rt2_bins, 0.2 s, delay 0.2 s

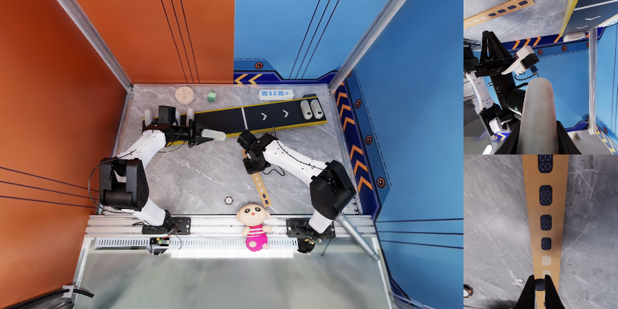R 246 -67 51, -4 2 -100, 33 -94 -3, 11. L 350 123 180, 6 -98 -18, 99 3 15, 34. Camera 5 33 853, 36 0 -93, 2 -100 0

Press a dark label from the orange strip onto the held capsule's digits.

0 150 153 159 160 128 112 255 128 128 128 128 128 128 214
